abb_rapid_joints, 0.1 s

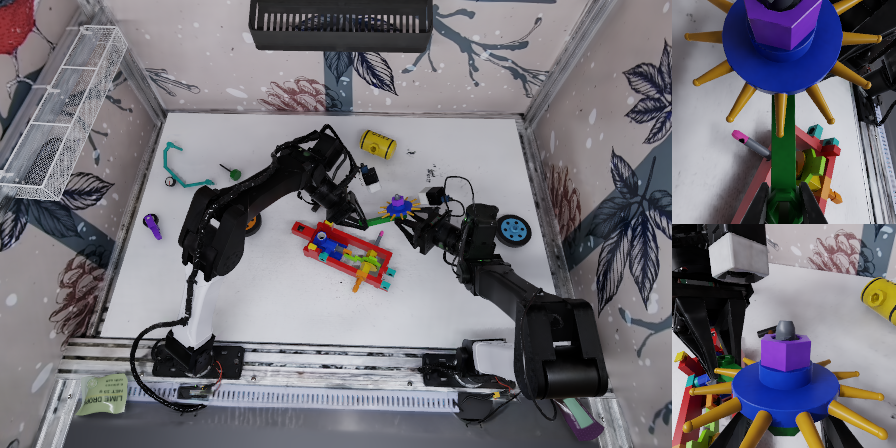R joints 5 77 24 27 -44 -5, 319 -161 127, 59 75 -31, 72 -66 -22, 45. L joints -33 127 104 -55 54 34, 310 -62 109, -34 -73 -59, -85 -4 53, 20. Camera -100 -22 908, 45 3 -89, 4 -100 -1
T_ROB_R: MoveAbsJ [4.7,76.7,23.9,26.7,-44.0,-5.0], vmax, fine, tool0;
T_ROB_R: g_MoveTo 45.1;
T_ROB_L: MoveAbsJ [-33.1,127.0,103.9,-55.2,54.2,34.5], vmax, fine, tool0;
T_ROB_L: g_MoveTo 19.7;

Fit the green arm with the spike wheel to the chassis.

T_ROB_R: MoveAbsJ [4.7,76.9,24.0,26.3,-44.0,-4.9], vmax, fine, tool0;
T_ROB_R: g_MoveTo 0.1;
T_ROB_L: MoveAbsJ [-33.1,127.0,103.9,-55.1,54.1,34.4], vmax, fine, tool0;
T_ROB_L: g_MoveTo 0.0;
